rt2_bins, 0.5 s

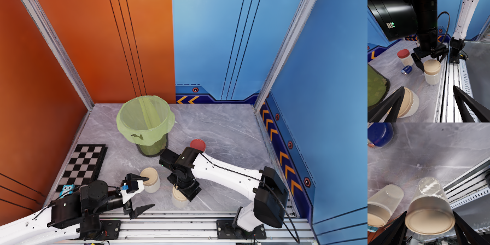R 127 -61 132, -6 8 -100, -68 -73 -2, 83. L 92 66 215, 33 -88 -35, -94 -31 -9, 93. Camera -117 -61 868, 64 -1 -77, 0 -100 0

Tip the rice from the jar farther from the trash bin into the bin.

0 128 128 126 128 129 128 58 128 128 128 128 128 128 0
